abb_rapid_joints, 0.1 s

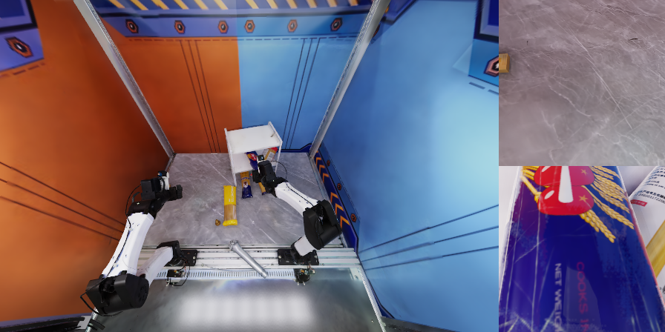R joints 28 89 61 -8 12 8, 418 -127 195, 81 18 -56, 23 -97 2, 70. L joints 8 53 48 -38 1 0, 284 345 211, 72 10 -69, 14 -99 0, 87. Camera -127 -67 890, 65 0 -76, -1 -100 -1
T_ROB_R: MoveAbsJ [28.3,88.9,61.0,-8.0,11.9,7.5], vmax, fine, tool0;
T_ROB_R: g_MoveTo 70.3;
T_ROB_L: MoveAbsJ [8.5,53.0,47.7,-37.7,0.9,0.4], vmax, fine, tool0;
T_ROB_L: g_MoveTo 87.2;

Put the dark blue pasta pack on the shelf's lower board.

T_ROB_R: MoveAbsJ [30.0,80.9,60.6,-14.4,12.0,8.6], vmax, fine, tool0;
T_ROB_L: g_MoveTo 87.4;
